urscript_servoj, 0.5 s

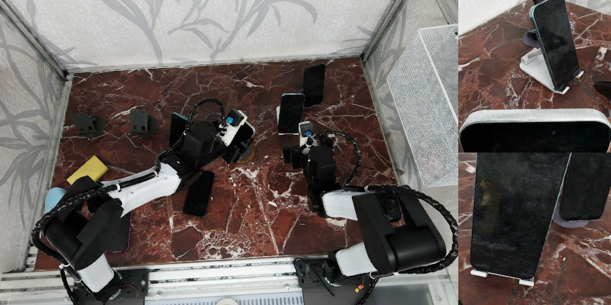R joints 10 93 20 50 10 -7, 381 -267 77, 92 -1 -40, 6 -98 18, 91. L joints -42 110 62 24 6 4, 383 -75 136, 58 -70 -42, -77 -64 -1, 71. Camera 13 -34 864, 39 0 -92, -5 -100 -2
servoj([0.1789, 1.6229, 0.3448, 0.8686, 0.1832, -0.1276]) # right
rq_move(0) # right
servoj([-0.7386, 1.9126, 1.0887, 0.4199, 0.1117, 0.0710]) # left
rq_move(56) # left

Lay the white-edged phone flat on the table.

servoj([-0.8931, 1.6948, 1.2472, -0.2312, -0.0596, -0.0296]) # left
rq_move(169) # left
